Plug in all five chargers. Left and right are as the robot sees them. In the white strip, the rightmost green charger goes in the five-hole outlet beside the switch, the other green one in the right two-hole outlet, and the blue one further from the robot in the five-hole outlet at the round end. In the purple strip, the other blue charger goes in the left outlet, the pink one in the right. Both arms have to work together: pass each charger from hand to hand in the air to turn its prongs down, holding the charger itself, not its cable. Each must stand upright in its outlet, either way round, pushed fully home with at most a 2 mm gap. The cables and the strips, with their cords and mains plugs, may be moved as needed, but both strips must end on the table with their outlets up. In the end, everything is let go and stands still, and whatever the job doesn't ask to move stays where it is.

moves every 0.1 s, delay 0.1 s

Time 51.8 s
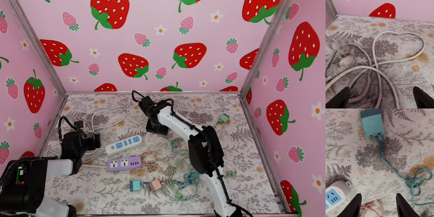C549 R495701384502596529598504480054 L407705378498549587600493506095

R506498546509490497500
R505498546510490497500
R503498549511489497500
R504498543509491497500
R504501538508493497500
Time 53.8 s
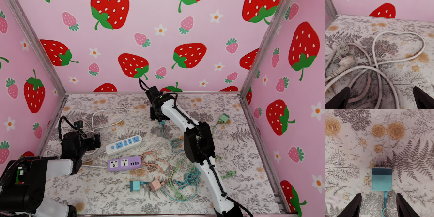C549 R497707409498591540600500503054 L407705378498549587600493506095

R501498509503501500500
R501498505
R500498502
R499498501
hold
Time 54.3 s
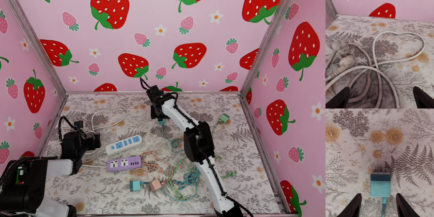C549 R497707412499590543600500502054 L407705378498549587600493506095

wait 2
R500504501
R501509503500501501500
R501516506
R502522508500502500500
R504526507
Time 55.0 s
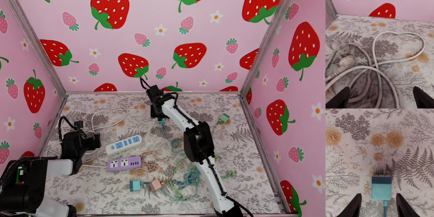C549 R497707414498589545600501502054 L407705378498549587600493506095

R504525506
R503518506
R502513506
R501510506
R501507506
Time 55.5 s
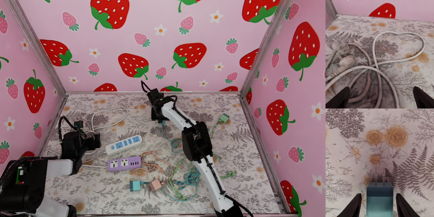C549 R498715415500590543600500501054 L407705378498549587600493506095

R501507506
R501508505
R501507504
R501505503
R501503502
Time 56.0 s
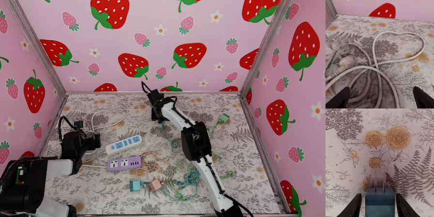C549 R497718417500590543600500500054 L407705378498549587600493506095

R501501502
R501501501
R501501501
R501501501
hold
hold
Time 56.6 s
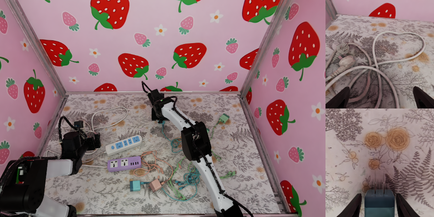C549 R498718417500590544600500500054 L407705378498549587600493506095

hold
hold
hold
hold
R499500500500500501460
R499501499500500501460
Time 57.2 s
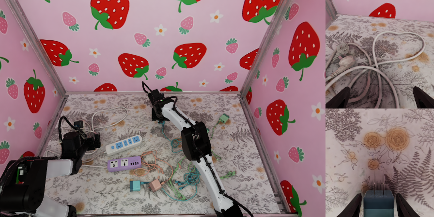C549 R498718417500590544600500500047 L407705378498549587600493506095

R499501499500500501461
R500501499499500501461
R500501498499500500461
R500501498
R501501498
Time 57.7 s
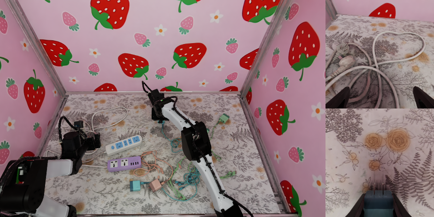C549 R498718418499590544600501500039 L407705378498549587600493506095

R501501498
R501501498
R501501498
R501501498
R501501498
R501501498
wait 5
R501496496 L500492500500500500470
R501492494 L500484500500500500470
R500481488499500501490 L502469500501501501484
R500470484 L504454502503502501500
R500463482498502506490 L513459500505507503500
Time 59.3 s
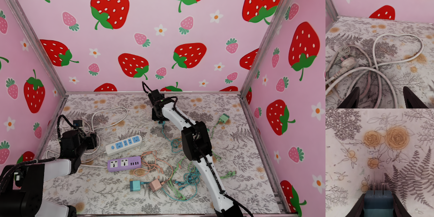C549 R498718416500591542600500500039 L407700378498548587600493506066

R498458484498503510490 L522472497505511506500
R494458487497504516490 L531491493505516509500
R493460489496504520490 L536499493506519510500
R493465490495504523490 L537498492510521511500
R495468490494505524490 L539492495514521511500
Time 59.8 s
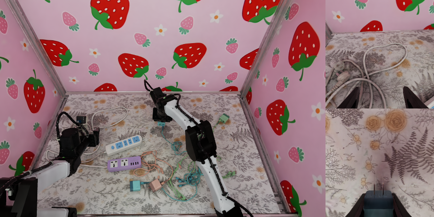C549 R498711408491594534599511497039 L415691377507542590600500492066

R494468491494505525490 L540487497516522511500
R490466491495505526490 L540487498517522511500
R487464492496505527490 L540489498517522511500
R486462493496505528490 L540490497517522511500
R486461495497505528490 L541489496517523511500
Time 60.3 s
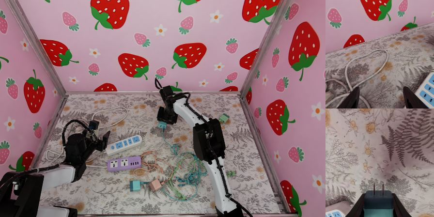C549 R500709402471593521593533485039 L429691376526531591593516468066

R487461496497505528490 L541487495517523511500
R487461494497504528490 L541487494518523511500
R486461494497504528490 L542489492517523511500
R486462493497504528490 L541490492517523511500
R486462492497504528490 L541490492517523511500
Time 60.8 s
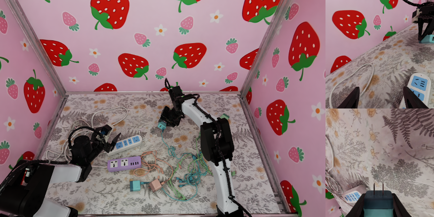C549 R499705397448585513580553471039 L443689375547521586579534449066

R486463491498504528490 L541488493518523510500
R487462491498504528490 L542486494518523510500
R487462492499504529490 L542485494518523510500
R487461493499504529490 L542487493518523510500
R487460494499503529490 L541490492517523510500
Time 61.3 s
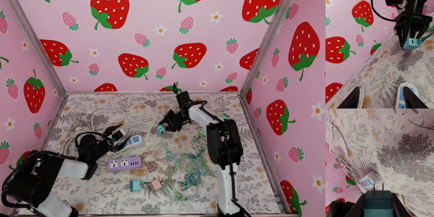C549 R498703389429570508560567456039 L457687373566514574558552438066

R487460494499503529490 L541493492516523511500
R488459494500503529490 L539494491516522510500
R490460494500503527490 L536496491514521510500
R490460498502502523490 L529502491509517509500
R491460501504501520490 L524504492507515508500
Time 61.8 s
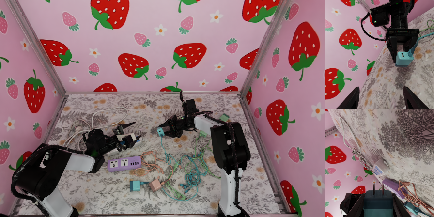C549 R497701383414550507538573443039 L471683372581510558536570438066

R492462502505500518490 L521505493505513507500
R493464501506500516490 L518507494503511506500
R494466501506500515490 L516508494502510505500
R495467501506499513490 L515508494502509505500
R496467503507499511490 L511508495501507504500
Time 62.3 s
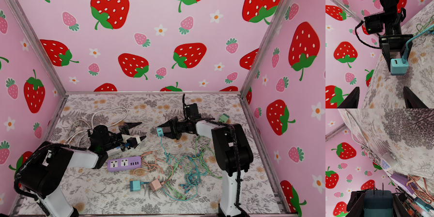C549 R496699381408539509525574438039 L477683371587511548523577441066

R496468503507499511490 L511506496501507504500
R497469501507499511490 L511506496501507504500
R497471500507498510490 L512506496500507504500
R497471501507498509490 L510507496499506503500
R497470503508498507490 L507508496498504502500
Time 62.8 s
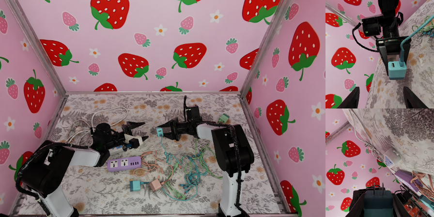C549 R495698380406532510519574436039 L480682370589512544517580443066

R497472503509498506490 L505508497498503502500
R497473503509498505490 L504507497498503501500
R497474502509498505490 L504506497498503501500
R498477502507498504490 L504506497497503501500
R499485501505498503490 L503505498498502501500
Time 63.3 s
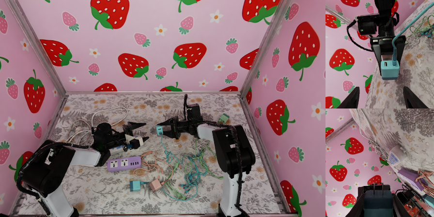C549 R495693380405528511516578439039 L480683370590513542515580443066

R499495501 L502502499
hold
R500501502
R500501502
R500501502
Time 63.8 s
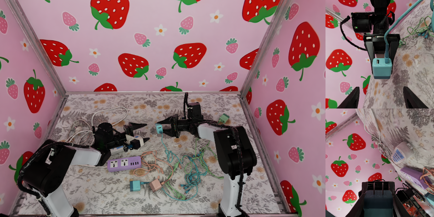C549 R494690380404526510515580442039 L481684369590514540514580441066

R500501502
R500501502
R500502502
R500503501
R500504500
R500504500
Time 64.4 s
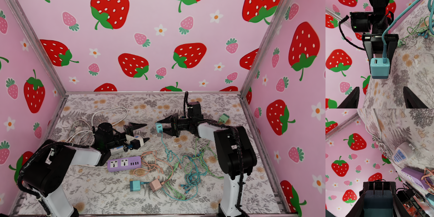C549 R494689381404525510515580442039 L481684369590514540514580441066

R500504500
R500504500
R500504500
R500504500
R500503500
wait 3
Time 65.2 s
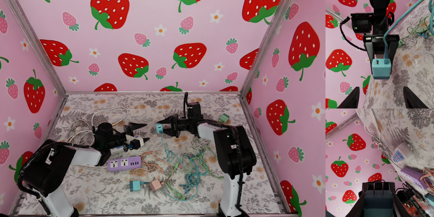C549 R494690381404526510516580442039 L481684369590514540514580441066

L508500502
L516501504
L522502507
L520502509
L515502510499496500500
L511502509498496500500
